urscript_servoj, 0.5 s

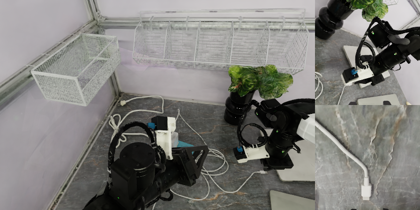R joints 26 143 131 -78 1 -76, 435 -97 48, 1 -1 -100, 98 19 1, 24. L joints -22 57 33 14 16 -42, 313 123 252, 76 -62 -19, -34 -63 70, 24. Camera 56 132 640, 69 23 -68, 24 -97 -7
servoj([0.4499, 2.4893, 2.2881, -1.3683, 0.0161, -1.3184]) # right
rq_move(189) # right
servoj([-0.3853, 0.9970, 0.5698, 0.2367, 0.2749, -0.7285]) # left
rq_move(188) # left

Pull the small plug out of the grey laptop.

servoj([0.4519, 2.5162, 2.2108, -1.2811, 0.0043, -1.3087]) # right
rq_move(188) # right
servoj([-0.5153, 0.9892, 0.5023, 0.3228, -0.0201, -0.9801]) # left
rq_move(189) # left
